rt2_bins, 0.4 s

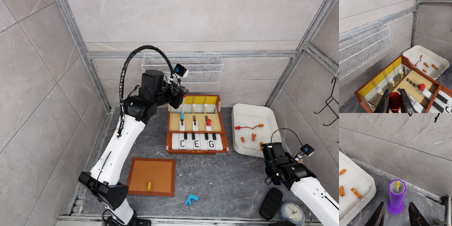R 254 -395 213, 44 -79 -42, -86 -50 3, 35. L 412 86 453, 71 -62 -32, -68 -73 -9, 17. Camera -102 92 877, 67 7 -73, 8 -100 -2

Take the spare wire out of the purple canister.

0 141 103 115 128 128 140 156 129 128 124 128 128 128 255
